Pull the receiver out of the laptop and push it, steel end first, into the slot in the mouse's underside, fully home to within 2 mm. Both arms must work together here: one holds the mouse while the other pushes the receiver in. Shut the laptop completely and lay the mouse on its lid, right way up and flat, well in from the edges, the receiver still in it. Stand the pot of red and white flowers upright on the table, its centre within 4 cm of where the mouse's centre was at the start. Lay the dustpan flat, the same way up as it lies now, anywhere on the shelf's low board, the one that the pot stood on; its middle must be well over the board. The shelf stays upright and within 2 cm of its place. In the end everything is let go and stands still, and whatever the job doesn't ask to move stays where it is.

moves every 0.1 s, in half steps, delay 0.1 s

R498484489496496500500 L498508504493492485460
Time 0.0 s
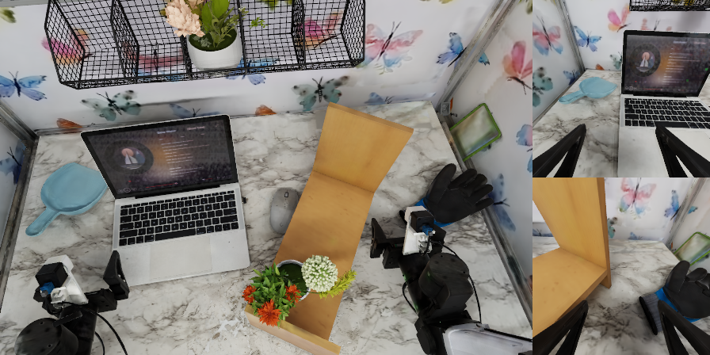C562 R570671319493531595600496509093 L415661297485524596599495516093

R495468480491492501500 L495516508487482471460
R495446473488488503500 L499498533487472452460
R497444472485486502500 L507470561492466440460
R493456474477482500500 L508450579494460429460
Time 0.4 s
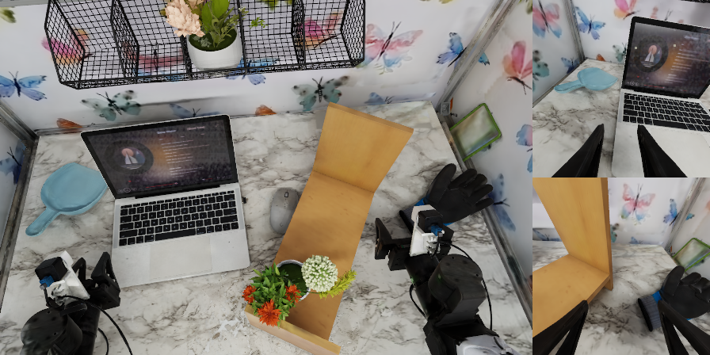C562 R570663316490530595599497511093 L416663300483532593596483523036

R486468473471480499500 L508452579491456424474
R470482474467472496500 L507466573485454420492
R459492475467464496500 L510480571481454418500
R440492478468454494500 L510486567478452417500
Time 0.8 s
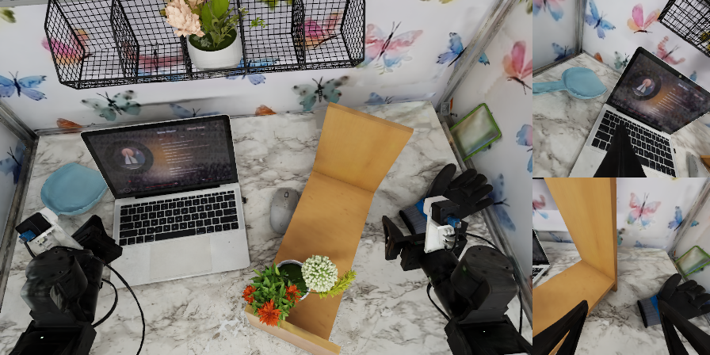C562 R568653314482537591598498520093 L418650315480537591579451537000

R427486479473446493500 L511484565478452417500
R404478481478436490500 L513480564478452417500
R392482483478430490500 L515478563478454417500
R380488486478424490500 L518478564479456419500
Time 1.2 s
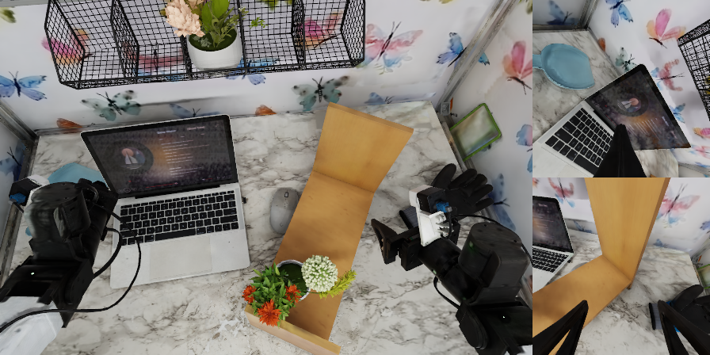C562 R557648313460548578589498546093 L420642331480552583540427555000

R380488486480426491500 L522478564479458419500
R395486489484434493500 L519478566481464430500
R408484488487442494500 L516478565482468439500
R435486490491458496500 L513486564485478455500
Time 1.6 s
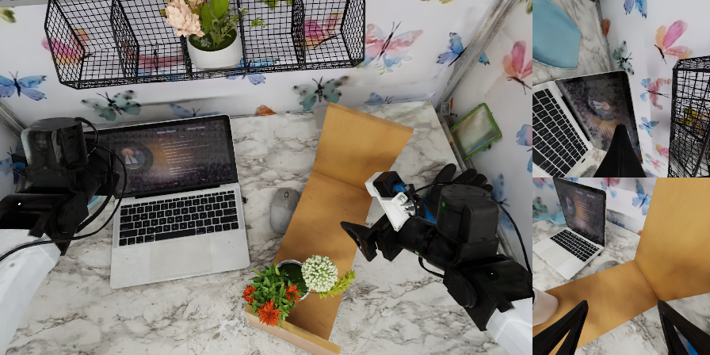C562 R543646314442556560572499570093 L423634344485559579507421561000

R452490489493468497500 L509492565489484469500
R471496487495480499500 L501512560490490483500
R479496489496486500500 L496524559492494491500
R485496490497490502500 L492546552491496494500
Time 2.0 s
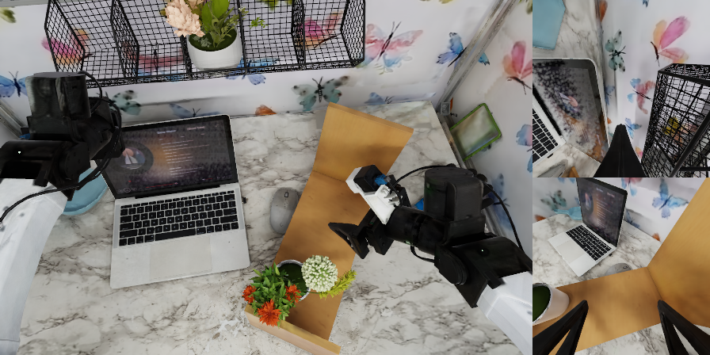C562 R537645313436559550562500579093 L426630358489562578491421561000

R487492494499492503500 L486558546491496496500
R486492497499492503500 L484554535492496498500
R486492497499494503500 L484542528495496499500
R489492497 L488522514
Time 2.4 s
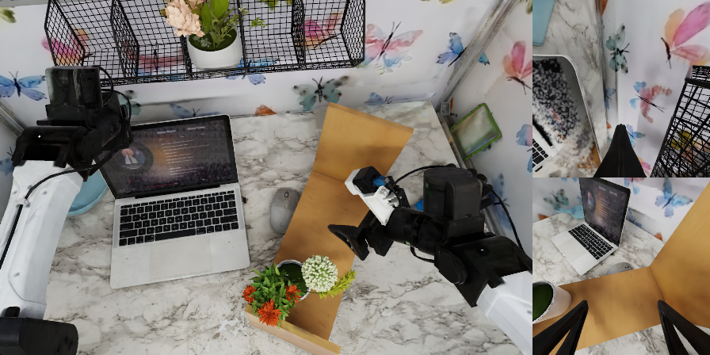C562 R537645313436559549560500580093 L425638364489564576490423563000

R493496497 L491506508
L491500505
L491500505
L490500503
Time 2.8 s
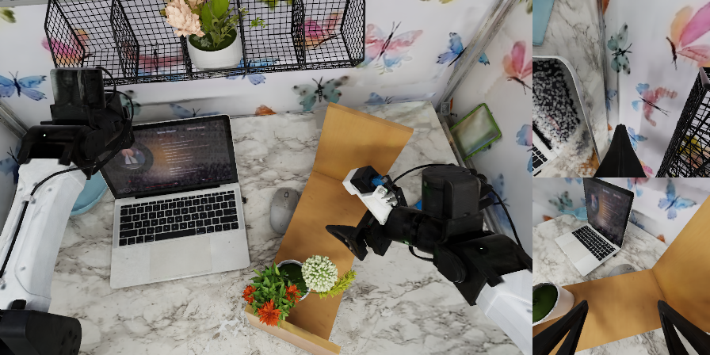C562 R535644312434558547559501581093 L425639365489564576490424564000

L490504503
L490508503
L494508501
L496508500
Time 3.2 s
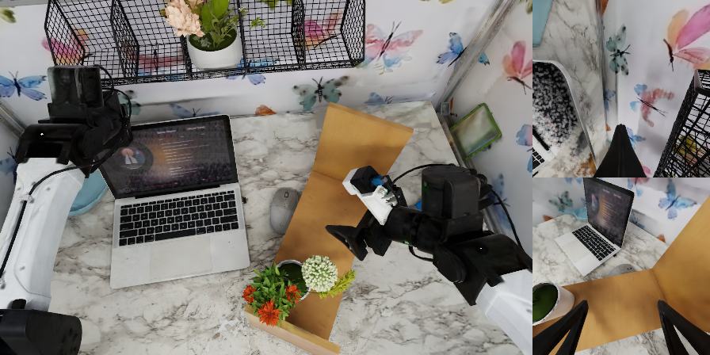C562 R535644312434558547559501581093 L424639366488564576489424563000

hold
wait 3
L503524489493500500500
L504548476486502499500
L505572462478502499500
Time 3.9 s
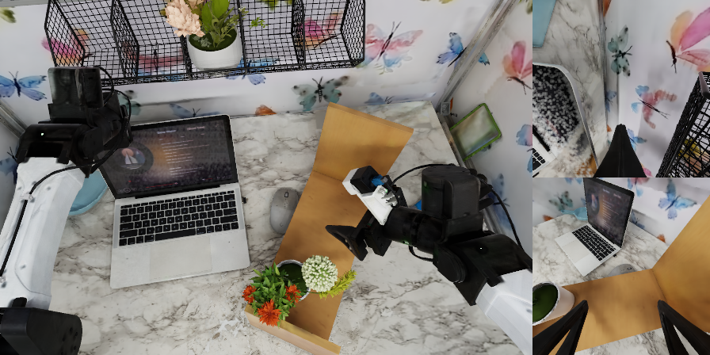C562 R535644312434558547559501581093 L424641365488566574488425565000

L508578451476502498500
L512570427466502497500
L515572409456502496500
L518570391449502496500
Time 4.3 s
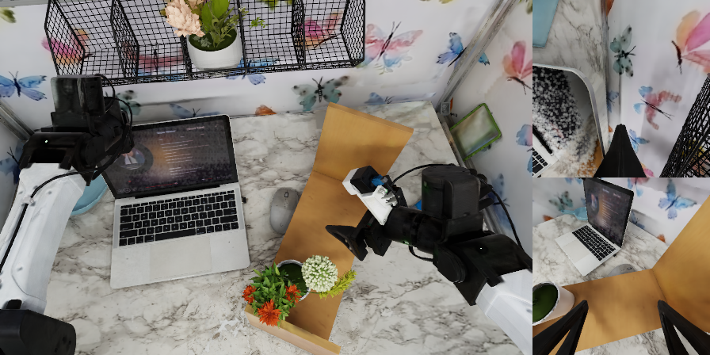C562 R535644312434558547559501581093 L424642364488565576488424564000

L519566369440502494500
L520562350436500494500
L522562339433498494500
L526570326430498493500
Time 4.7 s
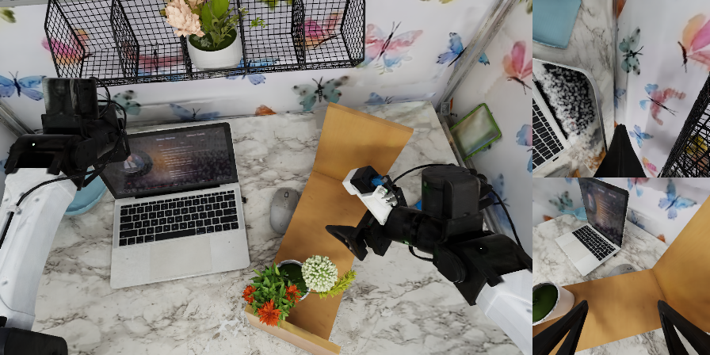C562 R535644312434558547559501581093 L425641355490571570487429570000

L528576317429498494500
L529590312428500492500
L530600309428500492500
L529622316427500491500
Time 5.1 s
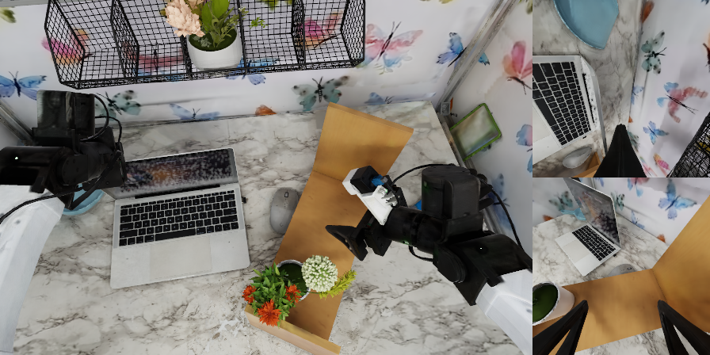C562 R535644312434558547559501581093 L427643335492583555485444582000

L530632325427500491500
L530636349435500490500
L530628368445500491500
L527616393455502492500
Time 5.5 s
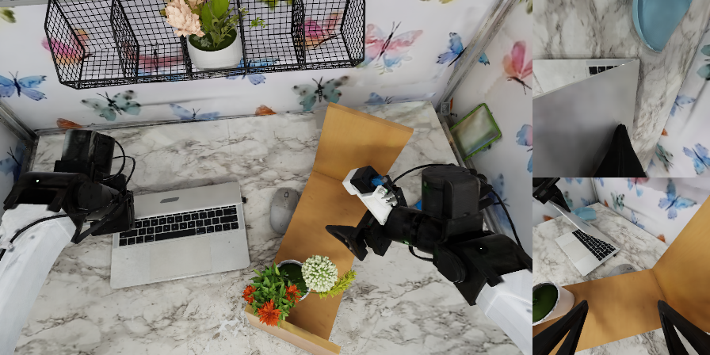C562 R535644312434558547559501581093 L430662317495595530483469594000

L524610413460502492500
L521602434465502493500
L519604442466502495500
L517600447469502495500
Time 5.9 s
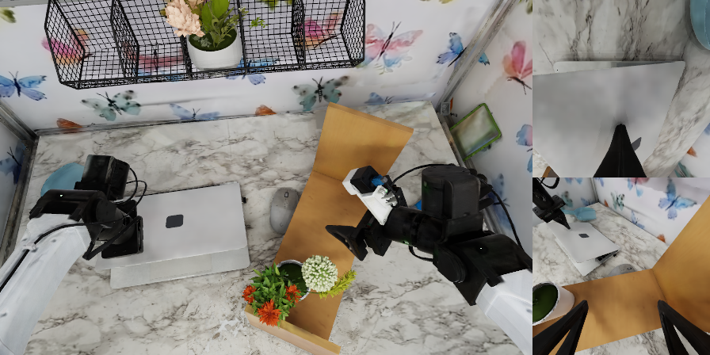C562 R535644312434558547559501581093 L431676309497599517482483597000

L515590451475502497500
L513560459482502497500
L513538464485502498500
L513524464485502498500
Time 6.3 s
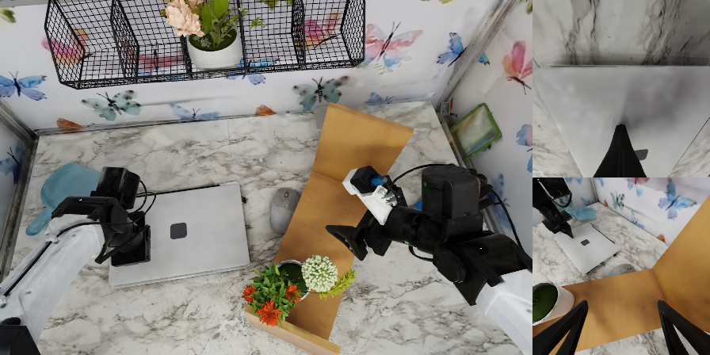C562 R535644313434558547559501581093 L431686306498599510482490598000

L512522465485502498500
L512522465486502499500
L512522465486502499500
L512520465487502498500
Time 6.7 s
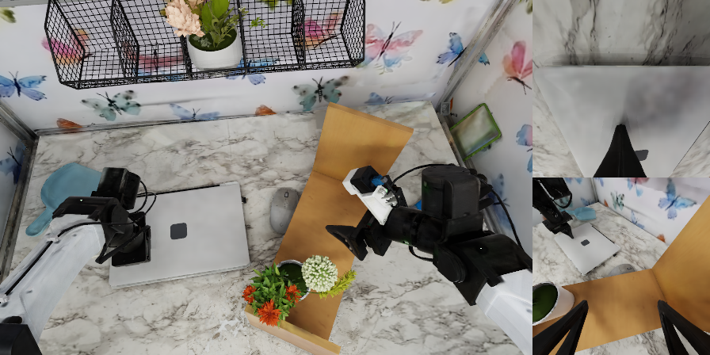C562 R535644313434559547559501581093 L432687306498600509482491598000

L510516470487502498500
L504510476490500499500
L505510478490500499500
L511484475492500498500
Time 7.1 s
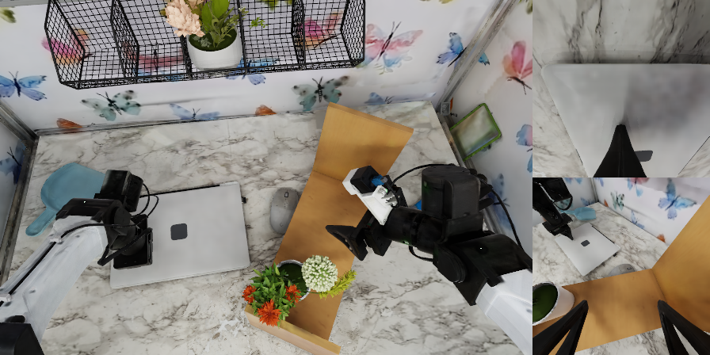C562 R535644313434559547559501581093 L432687305498600508482492598000

L515458475492500498500
L535418500503512498500
L550378533520520498500
L568374562538540498500
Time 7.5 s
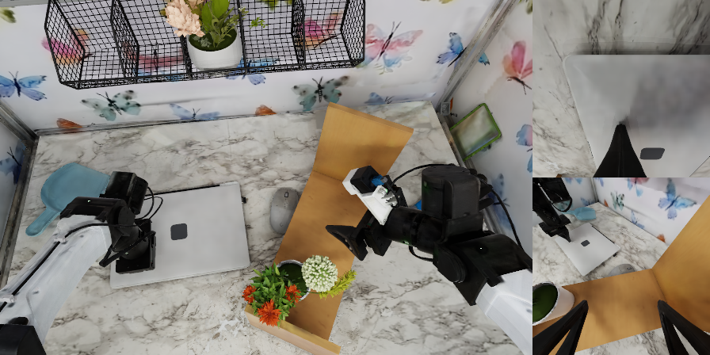C562 R535644313434559547559501581093 L436685302500600502484498599000

L578392563547558497500
L584420550548572499500
L588438552553580499500
L588458552551584500500
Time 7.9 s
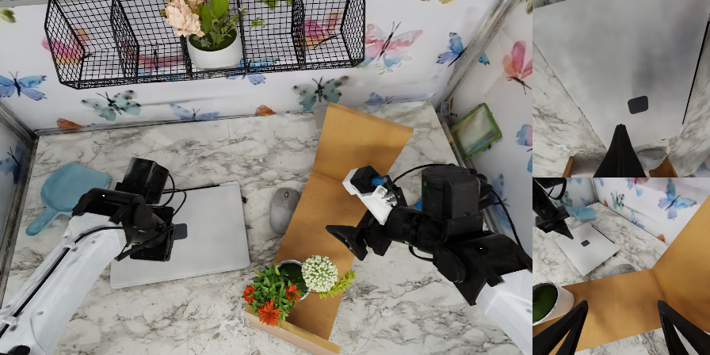C562 R535644313434559547559501581093 L449676308505599515511484598000

L591466557552586497500
L593456565556586496500
L597448568560588494500
L599442567561588493500
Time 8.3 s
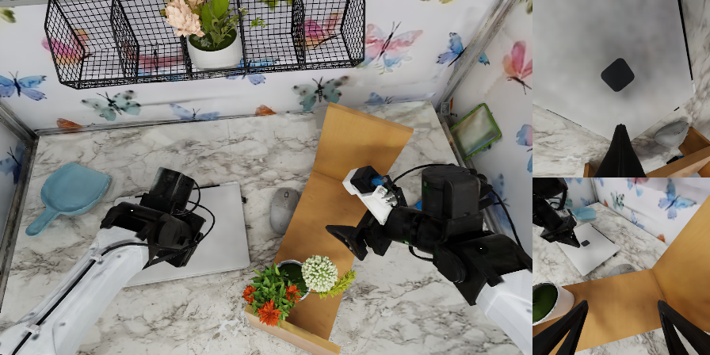C562 R535644313434558547559501581093 L463678310515596524548471583000

L600438566563590492500
L601440563563590492500
L603444562560590492500
L603450559559590493500
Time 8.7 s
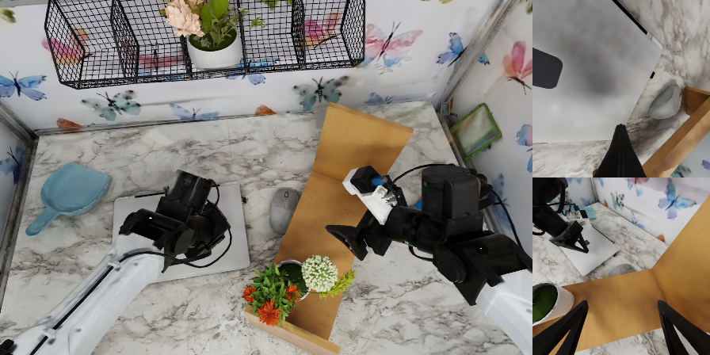C562 R535644313434558547559501581093 L478676315531589532575456549000

L603454559559590493500
L605446563562588491500
L608438563564588487500
L605442558562584486500
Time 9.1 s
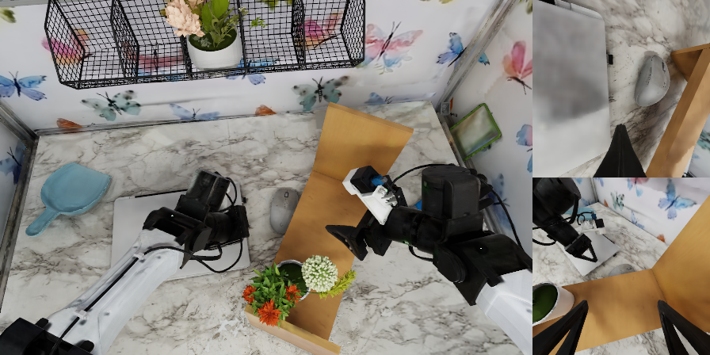C562 R535644313434558547559501581093 L493678318548583528586449502000

L602450553559580485500
L586456546555568486500
L575456543550558486500
L558450542544544488500
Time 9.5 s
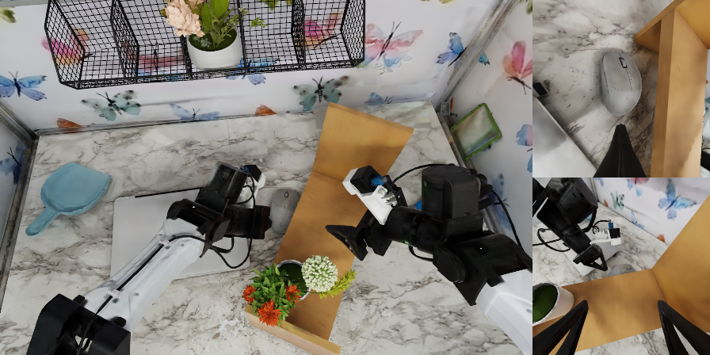C562 R535644313434558547559501581093 L504680320559578521580448470000

L549442543539532488500
L535440539533522489500
L526442536529514490500
L520446533524510490500
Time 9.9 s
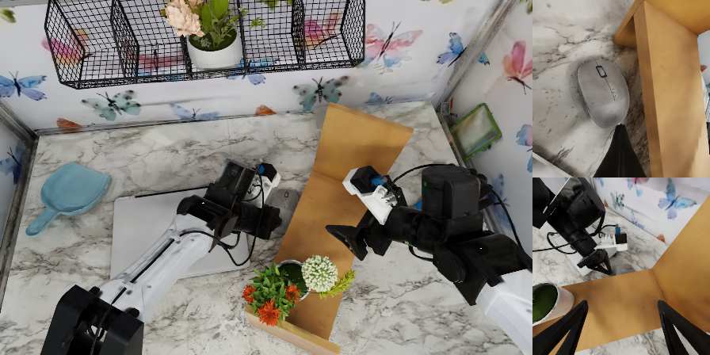C562 R535644313434558547559501581093 L509680322563575519574449455000

L516450530523506491500
L516450530522506489500
L516450530522504489500
L516452530520504490500
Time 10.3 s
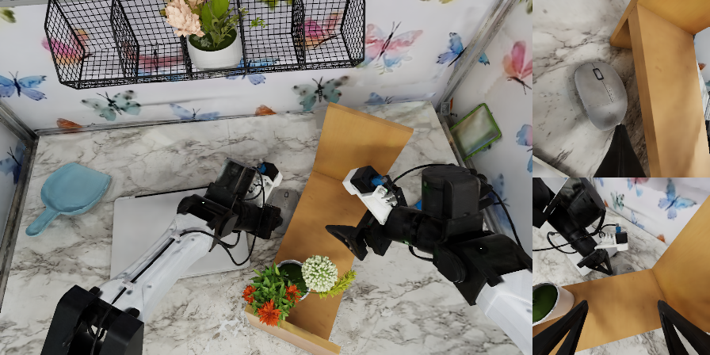C562 R535644313434558547559501581093 L510679322564574519572450453000

L511458526516502492500
L506468517513502494500
L501482509508500498500
L498490501
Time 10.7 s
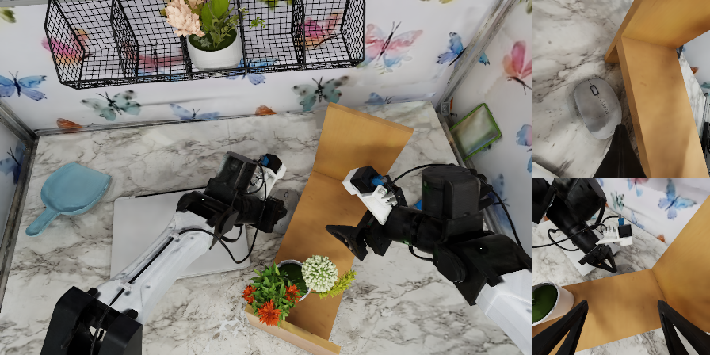C562 R535644313434558547559501581093 L512675326567571523570451448000

L497492499
L496494498
L496494498
L496494498
L496496498
L496496498
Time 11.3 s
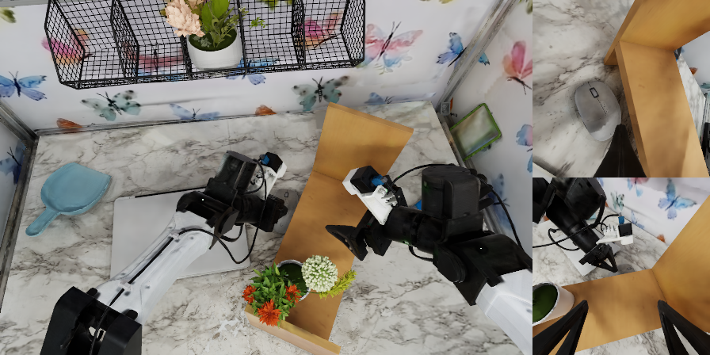C562 R535644313434558547559501581093 L512674326568570524569451447000

L498502497
L498504497
L496506498
L497504499
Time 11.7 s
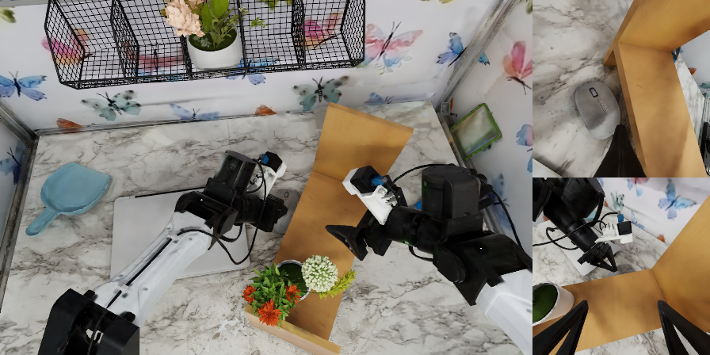C562 R535644313434558547559501581093 L512673326568570524569451447000

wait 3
L505512501
L514520503
L518534503497498502500
L523546503
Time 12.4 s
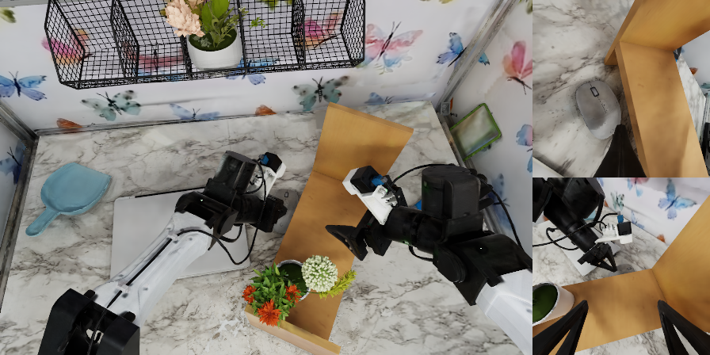C562 R535644313434558547559501581093 L512674326567570524570452447000

L520560498493500504500
L511576496490498506500
L499578498488496507500
L489572502488496507500
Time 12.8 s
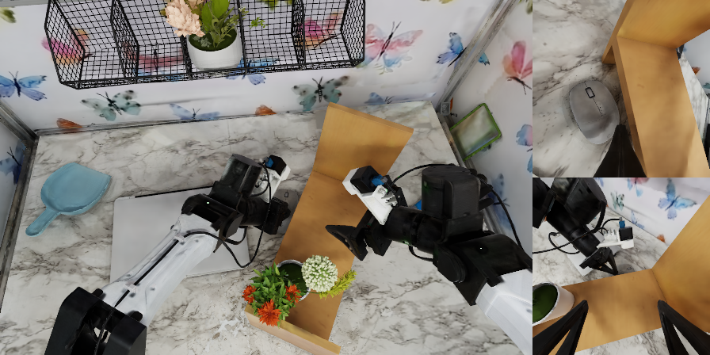C562 R535644313434558547559501581093 L514677325566571524571452448000

L484560508491496505500
L478554511491496505500
L474550515493498504500
L468546521493498504500
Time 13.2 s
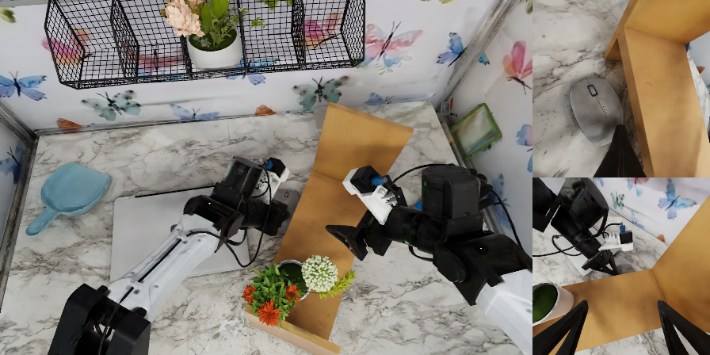C562 R535644313434558547559501581093 L513679325565572524571452449000

L465544523495498503500
L468538524
L476532522
L479528520
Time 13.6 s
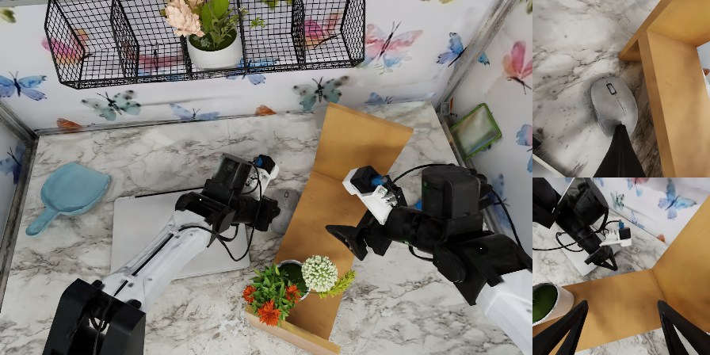C562 R535644313434558547559501581093 L507680329564573526574453451000

L488530512496504500500
L494532506494504501500
L498534501493504500500
L501534502493504500500
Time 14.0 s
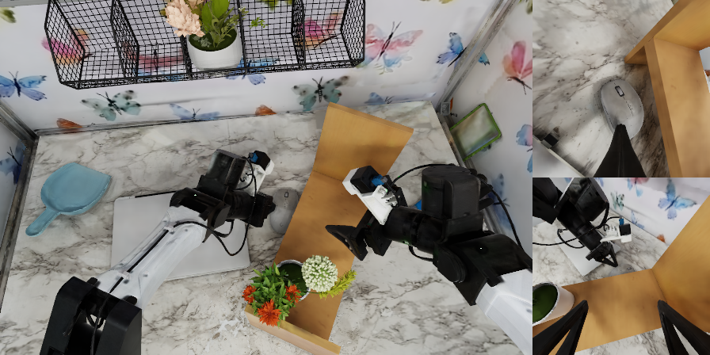C562 R535644313434558547559501581093 L506680331563573526574454451000

L501534502493504500500
L501534502493504500500
L499530498493504500500
L495522496
